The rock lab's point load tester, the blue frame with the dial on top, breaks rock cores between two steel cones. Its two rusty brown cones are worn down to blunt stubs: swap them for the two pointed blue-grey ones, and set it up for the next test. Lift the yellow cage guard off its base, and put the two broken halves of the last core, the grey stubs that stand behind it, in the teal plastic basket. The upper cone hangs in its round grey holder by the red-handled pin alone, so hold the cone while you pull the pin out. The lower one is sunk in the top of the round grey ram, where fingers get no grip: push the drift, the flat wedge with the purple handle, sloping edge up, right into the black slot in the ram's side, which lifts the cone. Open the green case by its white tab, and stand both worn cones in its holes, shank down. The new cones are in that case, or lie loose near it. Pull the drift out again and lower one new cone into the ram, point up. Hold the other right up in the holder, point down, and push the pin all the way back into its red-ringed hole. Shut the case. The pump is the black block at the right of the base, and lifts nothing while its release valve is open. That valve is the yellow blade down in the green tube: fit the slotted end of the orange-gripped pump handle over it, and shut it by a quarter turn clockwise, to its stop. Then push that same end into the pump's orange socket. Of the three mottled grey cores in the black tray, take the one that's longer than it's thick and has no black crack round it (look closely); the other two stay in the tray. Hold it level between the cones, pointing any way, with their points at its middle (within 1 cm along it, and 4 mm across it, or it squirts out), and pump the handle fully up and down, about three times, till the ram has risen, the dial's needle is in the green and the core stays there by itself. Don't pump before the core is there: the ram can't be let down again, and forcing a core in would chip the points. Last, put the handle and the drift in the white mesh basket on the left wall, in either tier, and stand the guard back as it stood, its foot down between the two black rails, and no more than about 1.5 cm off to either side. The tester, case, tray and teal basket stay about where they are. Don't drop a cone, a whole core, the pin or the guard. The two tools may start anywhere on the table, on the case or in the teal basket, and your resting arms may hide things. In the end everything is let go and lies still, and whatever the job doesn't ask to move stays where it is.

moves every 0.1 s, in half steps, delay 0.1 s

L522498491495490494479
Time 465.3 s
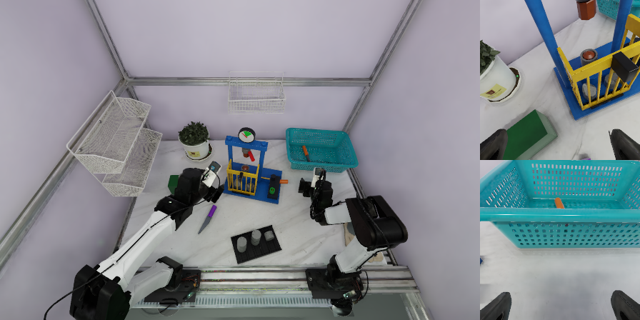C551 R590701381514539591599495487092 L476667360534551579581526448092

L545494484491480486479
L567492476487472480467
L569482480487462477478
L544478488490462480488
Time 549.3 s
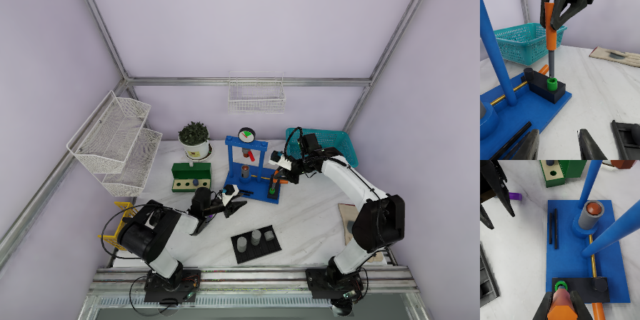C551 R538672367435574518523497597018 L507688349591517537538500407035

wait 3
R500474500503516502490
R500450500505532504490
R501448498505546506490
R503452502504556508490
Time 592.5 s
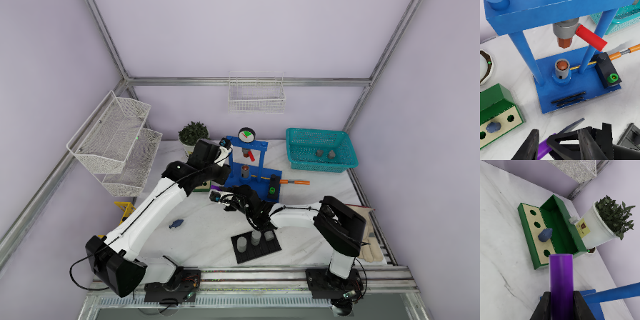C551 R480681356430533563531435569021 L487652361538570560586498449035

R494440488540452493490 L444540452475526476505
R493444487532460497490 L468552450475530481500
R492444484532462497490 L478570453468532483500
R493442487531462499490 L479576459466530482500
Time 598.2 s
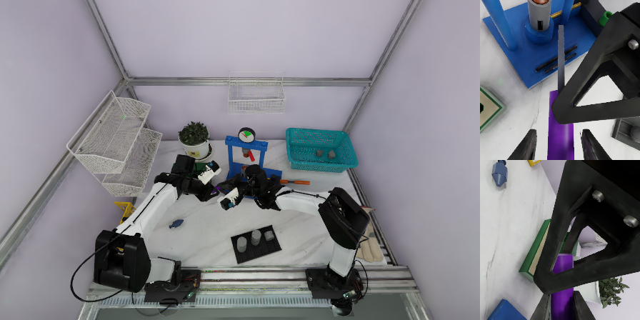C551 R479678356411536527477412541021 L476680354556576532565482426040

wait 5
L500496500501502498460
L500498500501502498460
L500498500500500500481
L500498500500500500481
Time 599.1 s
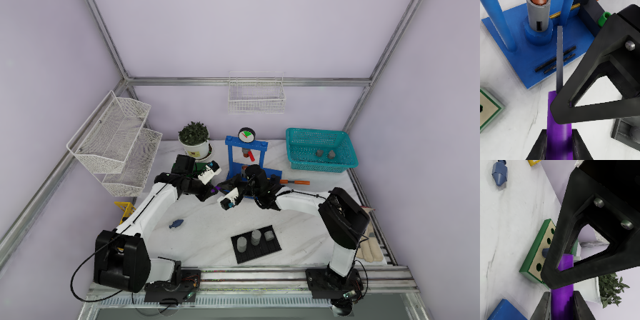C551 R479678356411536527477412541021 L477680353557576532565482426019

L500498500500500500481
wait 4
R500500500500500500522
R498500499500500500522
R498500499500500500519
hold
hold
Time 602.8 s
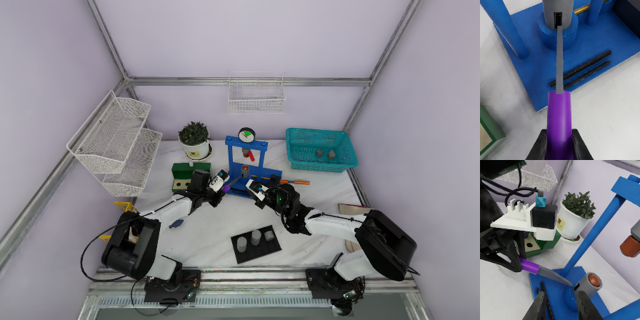C551 R510672356428519567557462573030 L483700363548572551573500432019

R557496521471538538500 L502498504
R557498521471538538500
R554496519471538538500
R552500515470536535500
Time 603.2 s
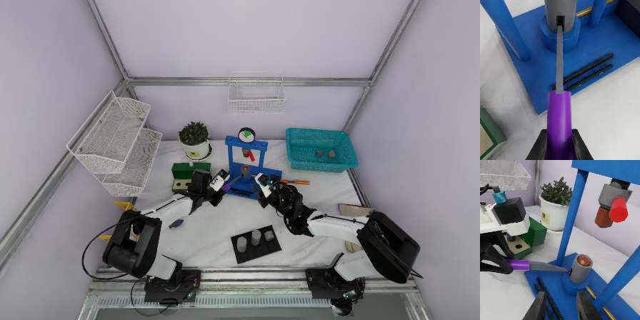C551 R516673359436520574572481567030 L483699363548571552573501432019

R540510510477528523500
R529520505483518512500
R522526501488512503500
R516530499491508498500
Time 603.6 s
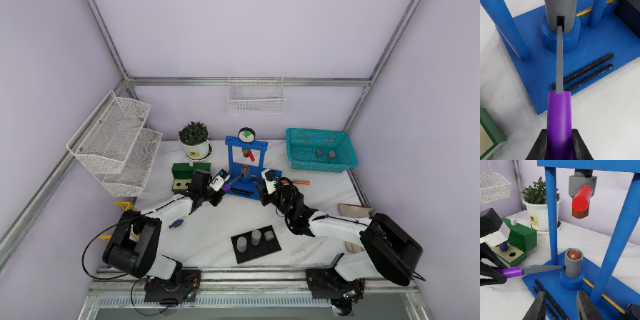C551 R520673361444521580582500557030 L483699364548571552573501432019

R513532500494506495500
R513536500493504492500
R511536499493504492500
R511528499495504494500
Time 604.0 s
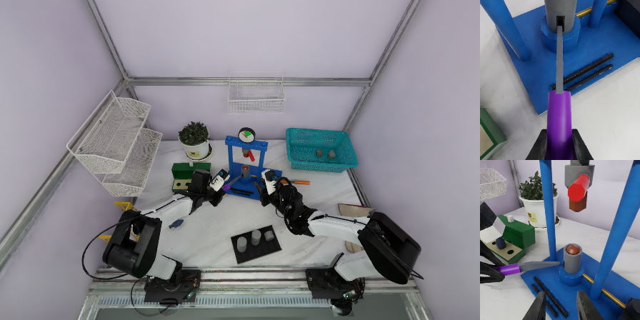C551 R521676362445523580583501556030 L483699364548571552573501432019

R511522499496504495500
R511518499
R511516499
R510514497
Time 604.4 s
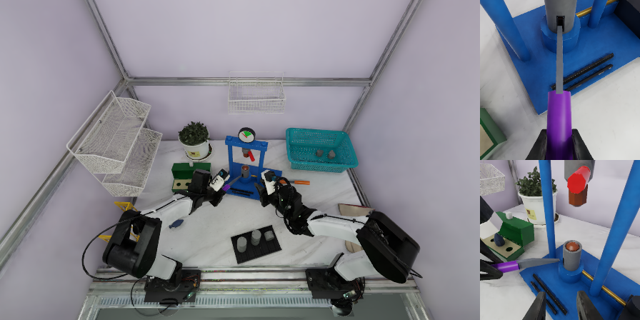C551 R521677362446525580583501556030 L483699364548571552573501432019

R510514497
R507510498
R503504500
hold
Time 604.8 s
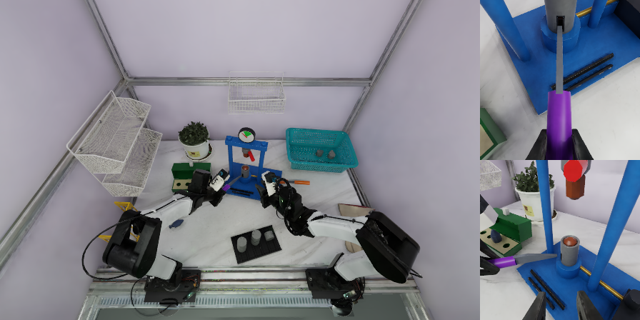C551 R522679361447527581584500555030 L483699364548571552573501432019

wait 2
L503502502
L508502506
L508502509
L509504512
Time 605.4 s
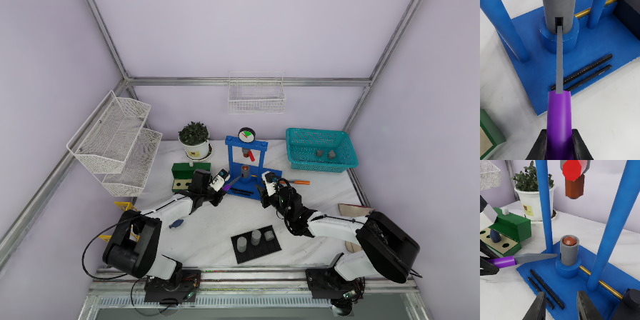C551 R522679361448527581584500554030 L484699364548571552573501432019

L506510512
L507512510
L507510510
L506508512
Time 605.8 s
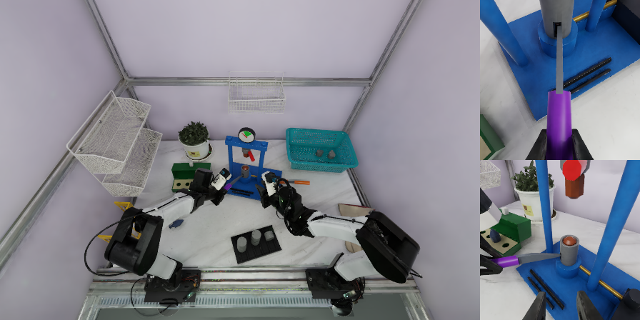C551 R522679361448527581584500554030 L485699365548571552573501431019

L503506512
L504504511
L504502511
L504502511
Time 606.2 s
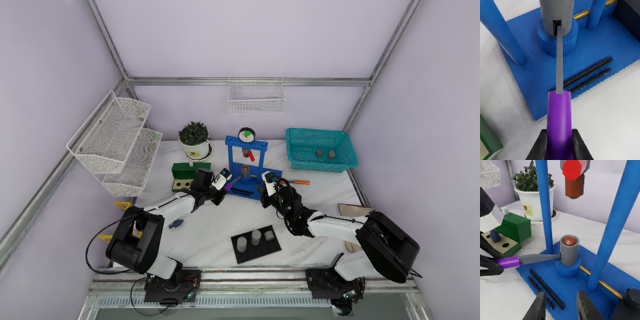C551 R522679361448527581584500554030 L485700365548572551573500431019

L504502511
L504500511
L504496511
L504492511505500496490
L504492511505500496490
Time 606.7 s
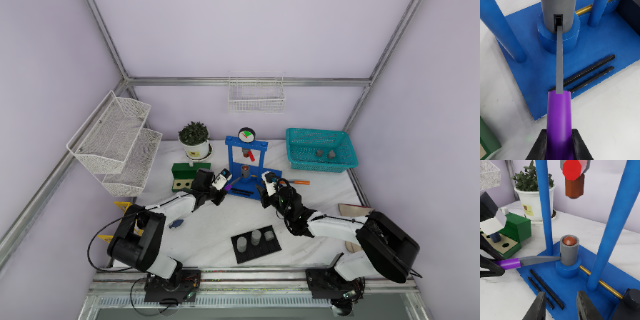C551 R522679361448527581584500554030 L485701365547573550573500432019

L506492509505500496490
L506490509505500496490
L506490509505500496490
L506490509505500496490
L501488511505498496490
L499488512504496495490
L497486513502496494490
L497484513502494494490
L497484513502494494490
L496484515502494494490
L495484516504494495490
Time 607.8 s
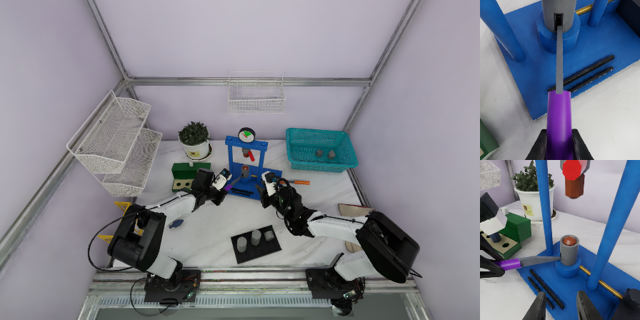C551 R522679361448527581584500554030 L485701365547573550574498433019

L497486518504496495490
L502488514507500498490
L507490513508502499490
L506490515508502499490
L503490515508502499490
L503488515508502499490
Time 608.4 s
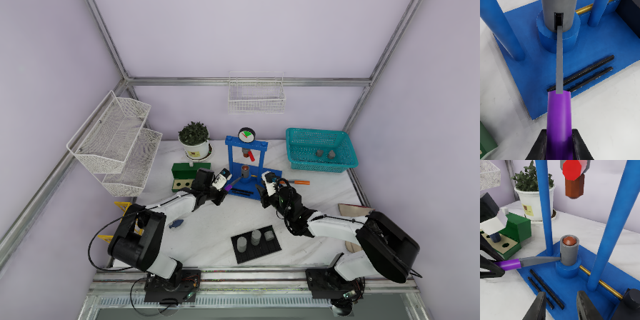C551 R522679361448527581584500554030 L485702364547573549574497433019

L503486515510502500490
L503484515510502497490
L503486515510500497490
L503486515508500499490
L503486515508502499490
L503486515510502500490
L503486515510502500490
L503486515510500497490
L503486515510500497490
L503486515508500499490
L499488512510502500490
L497492508510502500490
L494494505510502500490
L492496501510502500490
L490500497510502500490
L490500497510502500490
L490498497510502500490
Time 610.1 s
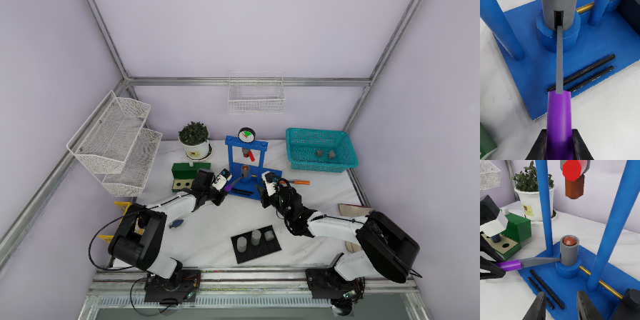C551 R522679362448527581584500554030 L485702365547573550574497433019

L491496498507502500490
L491496498507502500490
L490494497507502500490
L491494498507502500490
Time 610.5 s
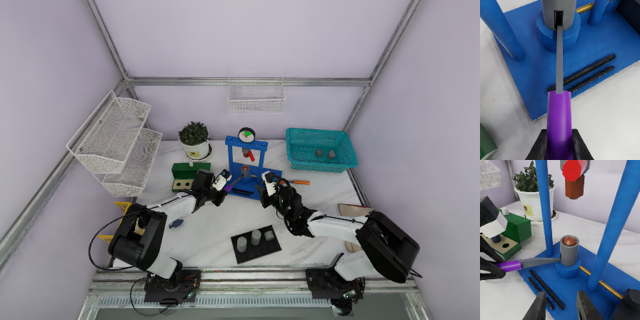C551 R522679362448527581584500554030 L485702365548572550574498433019

L494494495
L494494495
L496496495
L496502495
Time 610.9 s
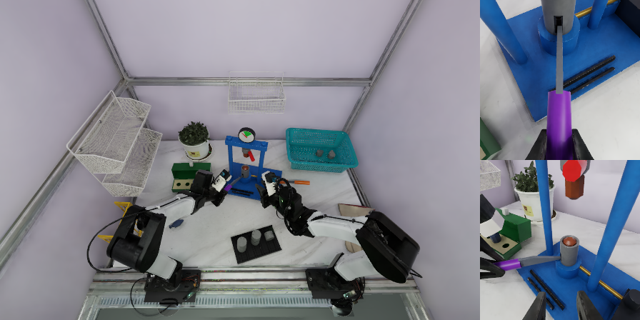C551 R522679362448526581584500554030 L485701365548570553573501432019

L497510490494500501490
L495518486490500503490
L495516486490500503490
L500512493490500503490
L506508499490500503490
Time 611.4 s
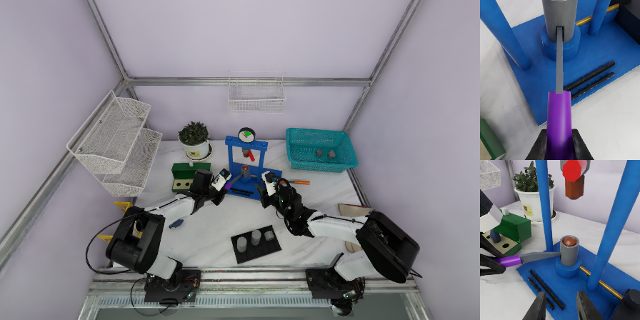C551 R522679362448526581584500554030 L485700366549568554573502432019

L506506502490500503490
L510504507493500502490
L513508510
L511518509493500502490
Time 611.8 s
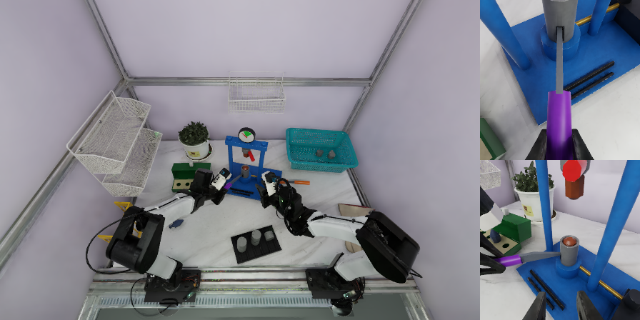C551 R522679362448526581584500554030 L485699366548569554573502432019

L510522507493500502490
L508522509
L511518511
L512512514
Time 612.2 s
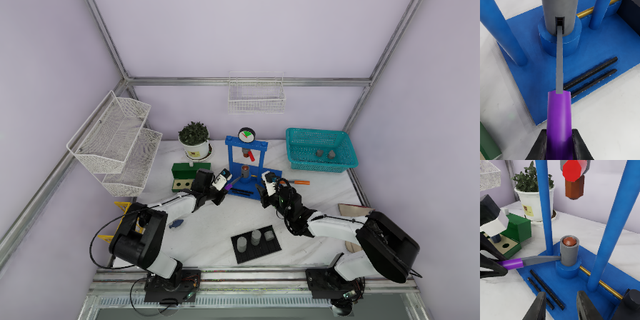C551 R522679362448526581584500554030 L485702366548571551573500432019

L513506515
L513504513
L511504511
L510504510
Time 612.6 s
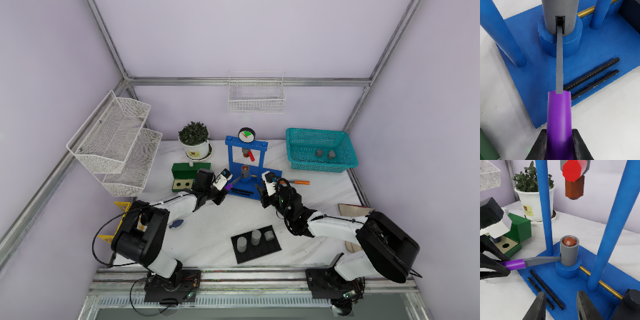C551 R522679362448526581584500554030 L486703367548571551573500431019

L510504510
L510504510
L510504507
L503504502
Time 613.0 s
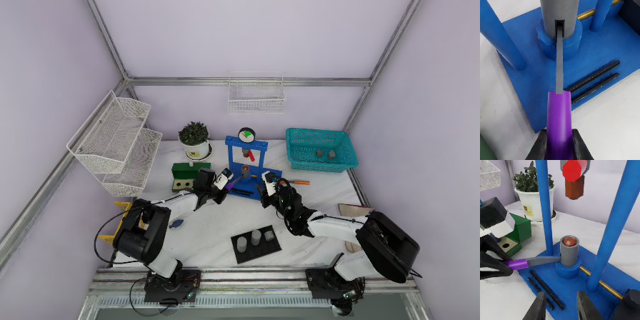C551 R522679362448526581584500554030 L487703368549571551572500431019

hold
hold
hold
L498504499
L498504499
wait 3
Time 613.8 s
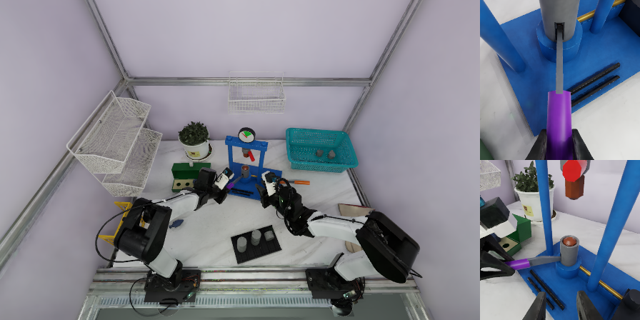C551 R522679362448526581584500554030 L487703368548571552573500431019

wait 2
L506504505
L513504513
L520504520
L523504523
L525504524
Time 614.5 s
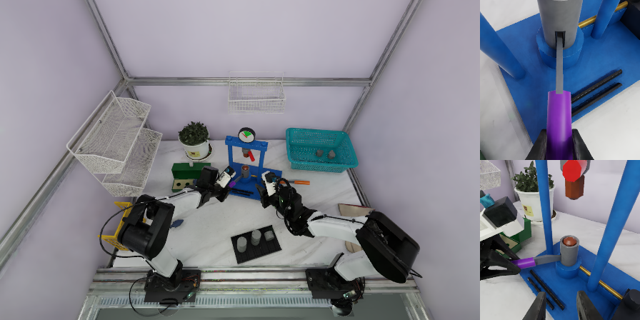C551 R522679362448526581584500554030 L490703371548571552573501431020

L528502526
L526502525
L523500523
L518500519
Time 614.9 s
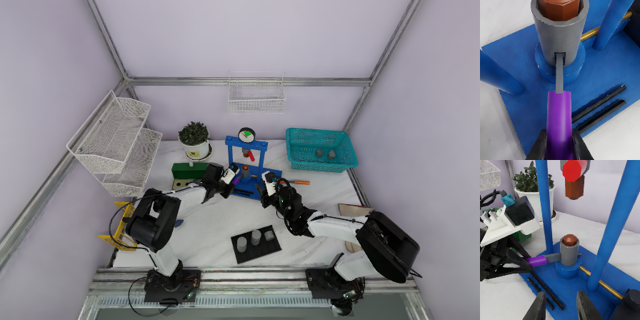C551 R522679362448526581584500554030 L494704375548571552573501431020

L511500511
L510500510
L511500511
L515500514
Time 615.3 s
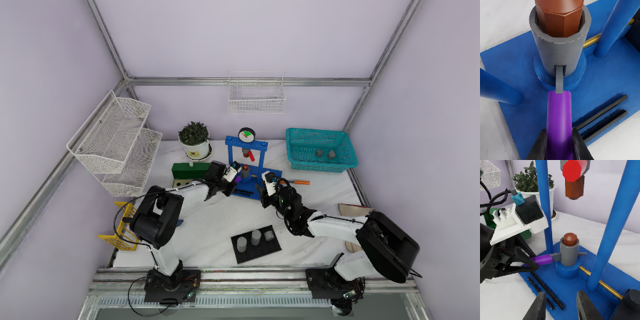C551 R522679362448526581584500554030 L496703377548571551573500432020

L515500514
L511500511
L508502506
L505502504
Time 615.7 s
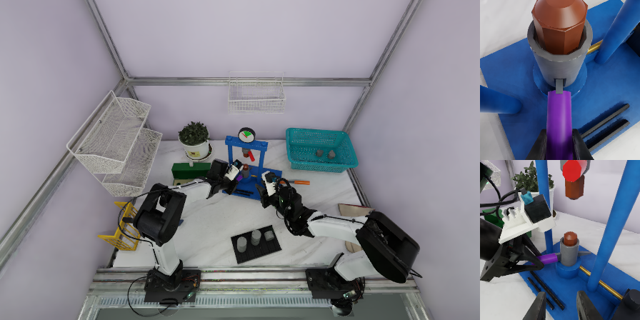C551 R522679362448526581584500554030 L498703379548571551573500432020

hold
hold
L503500500501500498523
L503502500501500498523
L503500500501500498520
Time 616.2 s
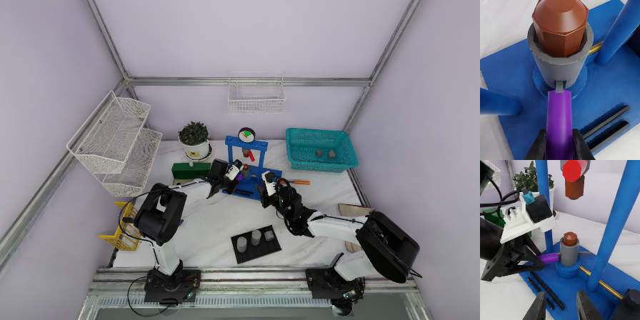C551 R522679362448526581584500554030 L498704380548571551573500432031

L502498501
hold
hold
L486458489507500498500
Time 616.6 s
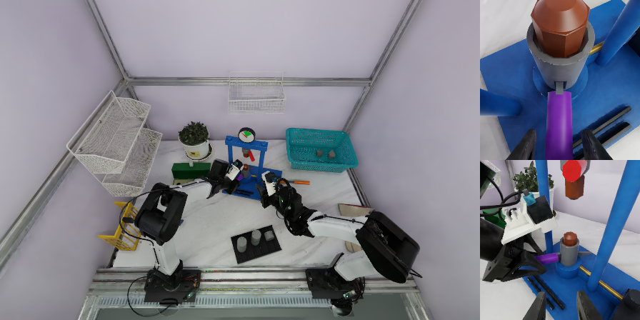C551 R522679362448526581584500554030 L498704380548571552573500432041

L473418477511500496500
L467406467517498491500
L467408464520496487500
L478442473525492481500
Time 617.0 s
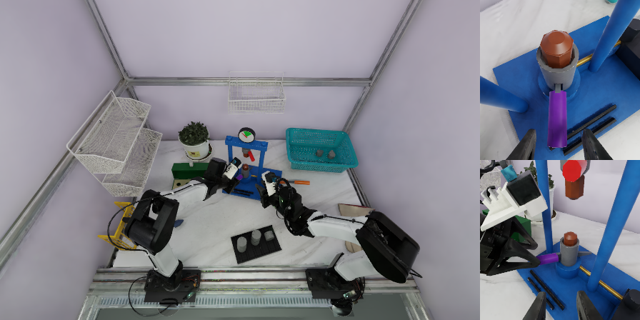C551 R522679362448526581584500554030 L497694377550566557573503432041

L491468483528490476500
L507492498529488472500
L516498512533484470500
L528474526544484466500
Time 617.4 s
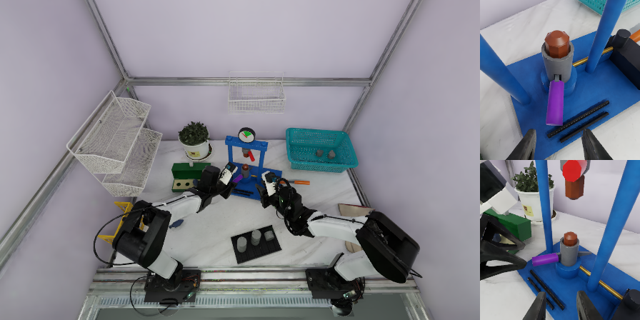C551 R522679362448526581584500554030 L494693373552556565577502436041

L530464530548482464500
L528450536552480462500
L524436538552480462500
L514438531544484468500
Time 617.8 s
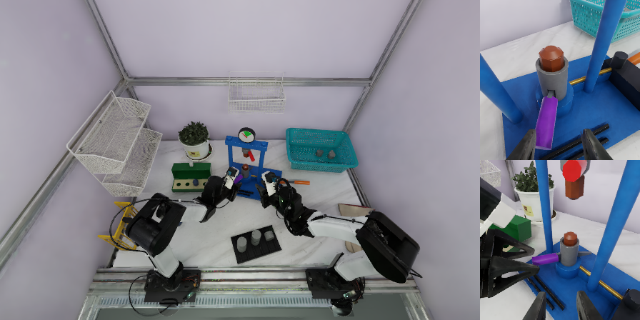C551 R522679362448526581584500554030 L500695375555536576581502441041

L507444528535488474500
L502452524527490481500
L504466521519492485500
L508472519516494489500
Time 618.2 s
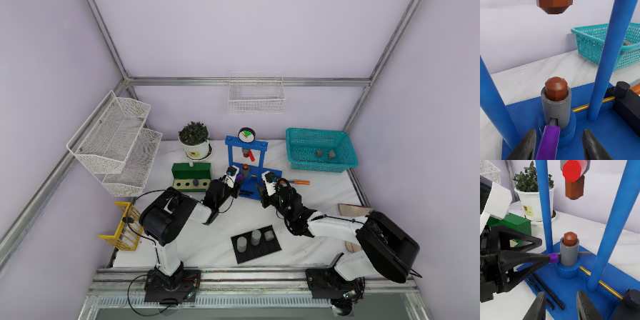C551 R522679362448526581584500554030 L502690379553519582584501445041

L510472520516494489500
L510472523516494489500
L507478518512494491500
L503480512509496494500
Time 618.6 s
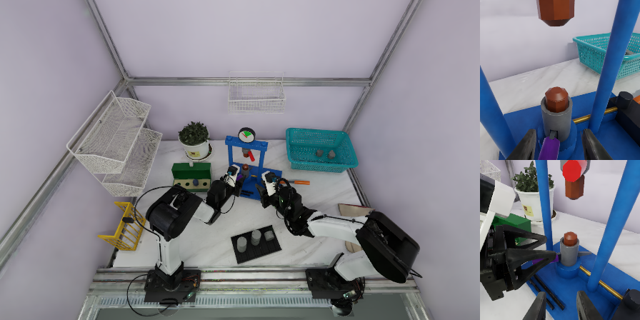C551 R522679362448526581584500554030 L504689381552513584585500447041

L500482507506498495500
L500484507505498496500
L498486506
L498488506
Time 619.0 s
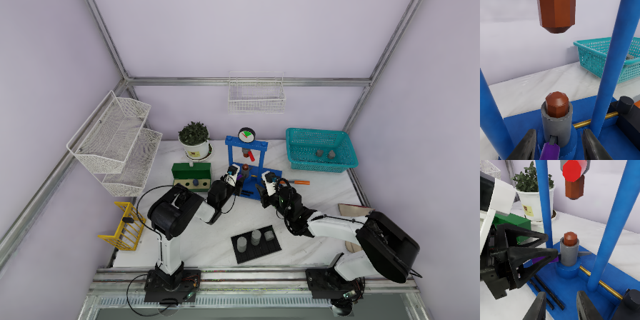C551 R522679362448526581584500554030 L504688382552510585585500448041

L499490504
L499492504
L498496503
hold
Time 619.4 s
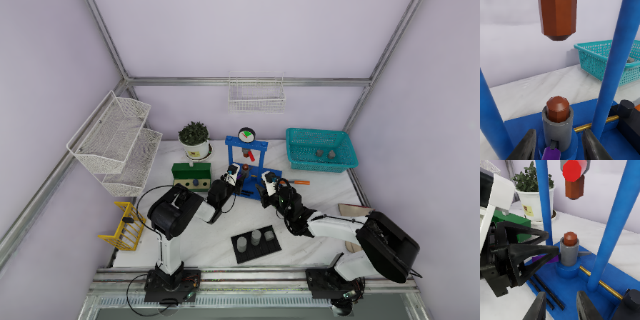C551 R522679362448526581584500554030 L504687383552509585585500448041

hold
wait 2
L507502513
L515502527
L520502533
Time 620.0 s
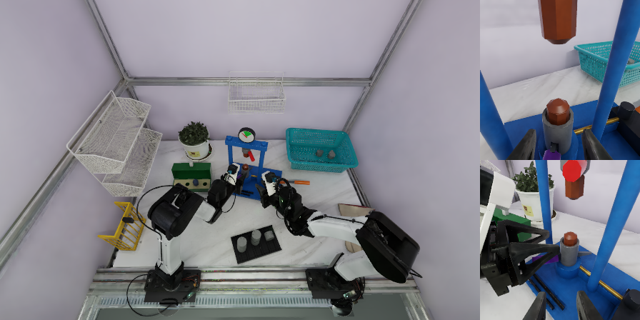C551 R522679362448526581584500554030 L505686384552507585585500448041

L517510531
L513518523495500504500
L507524513494500505500
L507526510492500504500
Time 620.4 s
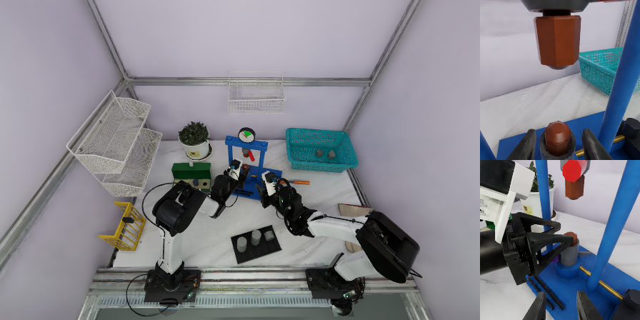C551 R522679362448526581584500554030 L508684389552504585585500448041

L506524512494500505500
L508520516494498505500
L507520518494498505500
L507520518494498505500
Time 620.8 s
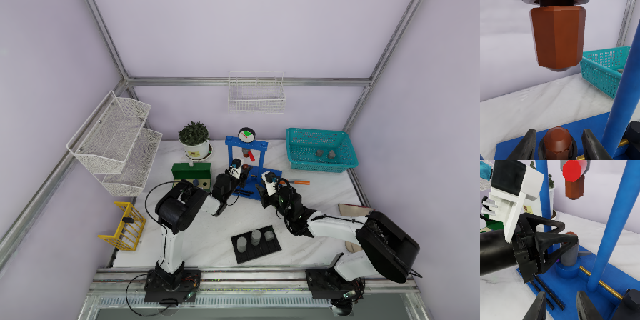C551 R522679362448526581584500554030 L509684391552504586586500448041

L503522512494500505500
L501524506492500504500
L500524500492500504500
L500522500494500505500
